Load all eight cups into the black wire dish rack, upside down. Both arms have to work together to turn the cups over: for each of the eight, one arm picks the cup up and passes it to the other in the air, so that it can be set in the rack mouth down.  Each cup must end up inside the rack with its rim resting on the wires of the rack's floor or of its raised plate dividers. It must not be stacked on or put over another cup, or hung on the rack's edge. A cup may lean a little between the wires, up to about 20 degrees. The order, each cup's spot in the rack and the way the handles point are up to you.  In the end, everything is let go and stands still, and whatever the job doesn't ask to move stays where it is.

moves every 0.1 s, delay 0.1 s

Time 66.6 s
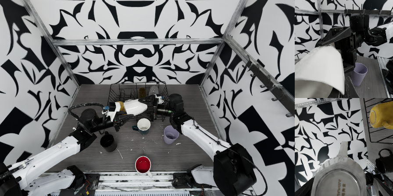C552 R487632342404511525506598482094 L481630329594502534534493406006

hold
hold
hold
hold
R500500500500500500460
R500500500500500500460
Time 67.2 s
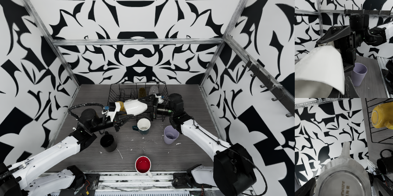C552 R487631342404510525506598482076 L481630328594502534534493406006

R500500500500500500477
R500500500500500500477
R500500500500500500477
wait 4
L500500500500500500529
L500500500500500500529
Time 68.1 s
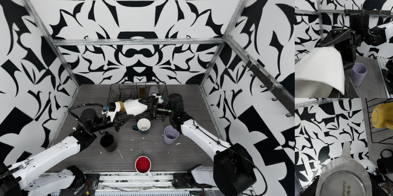C552 R487631342404510525506598482076 L481629328594501534534494406014

L500503501499500500520
R501498499 L500511501496500502500
R500498499 L500511501496500502500
L501511501496500502500
R505499500 L496511497496501502500
R509499500502498500490 L491512493495502503500
R517510506500501493490 L481521489491501506500
R523520511498503487490 L472532485487499510500
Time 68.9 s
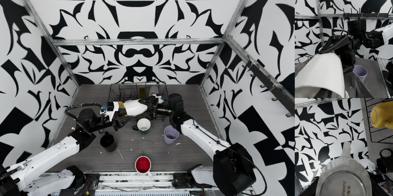C552 R489633342404513524509598481076 L477627327594499534534496406034

R528524521499507475490 L467546482481496517500
R530524526500510465490 L467557479475494523500
R534518535504512455490 L466574478467491534500
R540517540505513448490 L465583477461489541500
R547520546505515441490 L460583474460489549500
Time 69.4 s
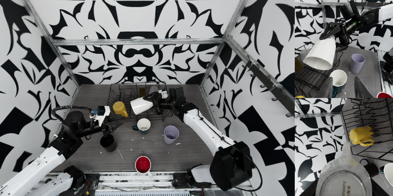C552 R499637359425552540549585481076 L466633321588526541544491411034

R552523547503517436490 L454586469459489554500
R552523546502517435490 L451587464458493559500
R549519542502517435490 L448586459458497562500
R544514541504516441490 L447580457460502561500
R541508542506516447490 L446573456462505560500
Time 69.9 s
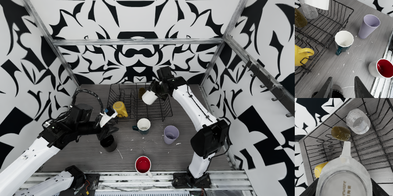C552 R510644381486584553590533472076 L456652317552582525555491417034

R534514537506514458490 L449561456466508553500
R528521533507513467490 L453549459469509547500
R523526515503509477490 L460537465474507537500
R519524504501507484490 L467528469479506529500
R513511500502505491490 L472518472484504520500
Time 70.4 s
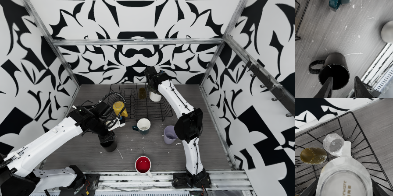C552 R516655389517583554594503466076 L449665312518598502551493414034

R510501501503504494490 L476511475487502515500
R507492503505504497490 L478508477488501513500
R506490504506504497490 L480508478488501512500
R506490502505504497490 L481509478488500511500
R507491501504504497490 L481509478488500511500
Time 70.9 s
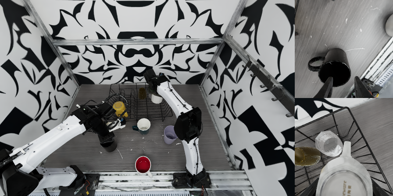C552 R516657390520582553594500465076 L448666311514599500550493414034

R506492500503503498490 L482508479489500510500
R505493500503503499490 L484506481491500508500
R504494500 L488504484493500506500
R502495499 L491503487494500505500
R501494499 L494503490496500503500
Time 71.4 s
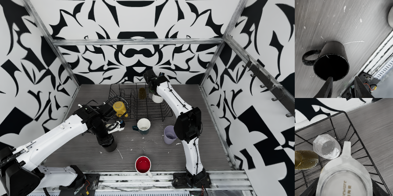C552 R518657390523581554593498463076 L444667307507600493550491414034

R501494499 L496502494497500502500
R500494499 L498502497
R500494499
R500495500
R500498500
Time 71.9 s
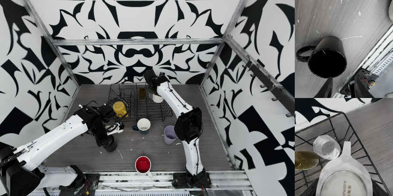C552 R518656390523580555593499462076 L443667305504599490550490414034

hold
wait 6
R499508499499499500490 L501506500
R498516498 L501513499
R498523497498498500490 L502518498
R497526498 L503518498
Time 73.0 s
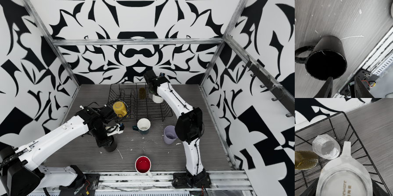C552 R519659389524581554593498462076 L442671304503599489550489414034

R496525501 L505517500503500498500
R495523502 L505517501503500498500
R495513503501498502490 L505510503503499497500
R495511503501498502490 L505508504503499497500
R495510503502498502490 L505507504503499497500
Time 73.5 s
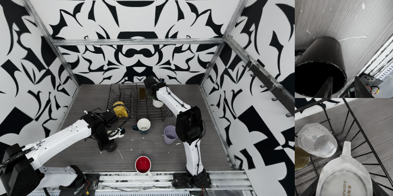C552 R519668388524581554593497463076 L443678303503599489550489414034

R496514501 L504509502502499498500
R497512500 L504505501
R496510501 L504504501
R496508502 L504504501
R496511501 L503506500
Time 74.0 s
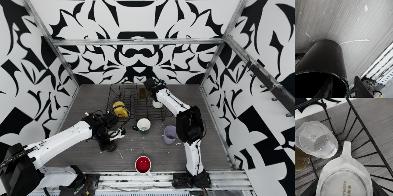C552 R518671389523580555593499463076 L443682303504599490550489414034

R497513499 L503506500
R497513499 L504506501
R497511499 L504504501
R497508499 L504502501
R497506500 L503501501
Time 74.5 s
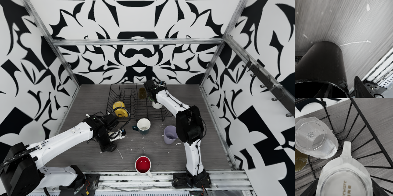C552 R518674389523580555593499463076 L443684303504599491550490414034

R497504499 L502500500
R497504499 L502500500
R498505499
R498505499
R498504499
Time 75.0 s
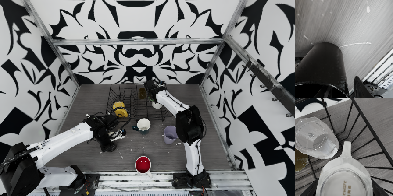C552 R518674389522580555593499463076 L444684304505600491550490414034

R498504499
R499503499
R499503499
R500503499
R500502500
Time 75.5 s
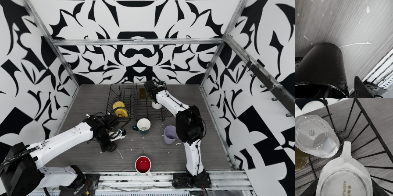C552 R518675389522581555593499464076 L444684304505599491550490414034

hold
hold
hold
R500501500499501500515 L500500500500500500466
R500501500499501500515 L500500500500500500466
R500501500499501500513 L500500500500501500487
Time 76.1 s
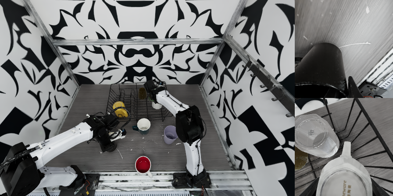C552 R517674389521580556593500464089 L444684303505599491550489414007

R501503498 L499500500500500500494
R502506496 L499500500500500500494
R502506496 L499500500500500500494
R503502493496500498500 L500489498500498499494
R504497491495500498500 L501479497499495497494
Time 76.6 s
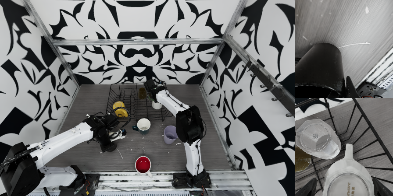C552 R517673389521580556593501464090 L444684303505599491550489414007

R502488487492500501500 L512458505504489488494
R499479484490499504500 L522437514510484479494
R491470476486499515500 L535426527517479466494
R486470466481499524500 L541425534520476458494
R483471452474499535500 L543429535518476451494
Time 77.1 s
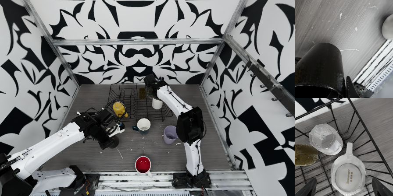C552 R513661385509587549593511465090 L452666307534594505564481425007

R481470442468499543500 L548428539519477446494
R481462435465499551500 L551424541519481441494
R477454432463499557500 L552416541521486437494
R474449430463498560500 L551408541522493437494
R472444430463497562500 L549400539525498437494
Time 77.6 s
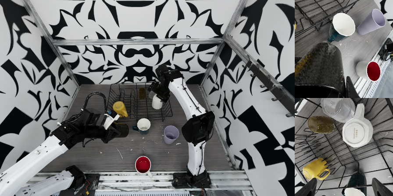C552 R509647369461590521577544454090 L464654316572564527564453439007

R473445433464497561500 L545398535527504442494
R475449435465497559500 L541398530528507445494
R479455444468497552500 L536407526527509452494
R482458453472498547500 L531414523526510458494
R487465467480499536500 L523424518525509466494
